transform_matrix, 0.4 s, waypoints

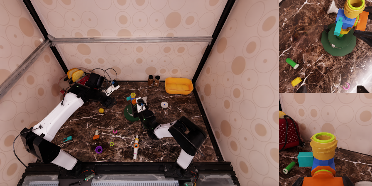R 367 -33 185, 90 44 0, 44 -90 -1, 45. L 338 105 257, 41 -41 -82, -74 -67 -4, 59. Camera -131 -52 878, 64 -1 -77, -1 -100 1
right matrix: 0.007 0.439 0.898 0.367 -0.007 -0.898 0.439 -0.033 1.000 -0.009 -0.004 0.185; gripper: 0.045
left matrix: 0.533 -0.739 0.413 0.338 -0.618 -0.673 -0.406 0.105 0.578 -0.038 -0.815 0.257; gripper: 0.059

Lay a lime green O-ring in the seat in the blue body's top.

right matrix: 0.024 0.237 0.971 0.369 -0.004 -0.972 0.237 -0.037 1.000 -0.009 -0.022 0.182; gripper: 0.034
left matrix: 0.532 -0.773 0.346 0.296 -0.674 -0.634 -0.379 0.126 0.512 -0.031 -0.858 0.217
